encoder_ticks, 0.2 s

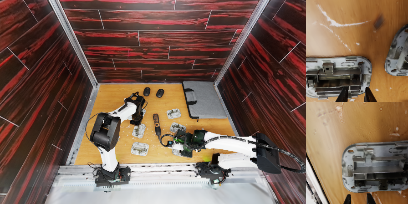R joints 60 72 39 -49 1 -14, 101 -122 48, 6 11 -99, 96 -27 2, 19. L joints -26 107 74 -54 1 -97, 314 156 47, 4 -2 -100, 95 -32 4, 18. Camera -109 90 862, 60 -5 -80, -7 -100 1
2729,2870,2496,1495,2058,1888,19,1757,3262,2890,1439,2057,941,18

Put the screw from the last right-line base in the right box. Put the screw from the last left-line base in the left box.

2718,2904,2504,1494,2058,1873,19,1767,3257,2883,1442,2056,951,19
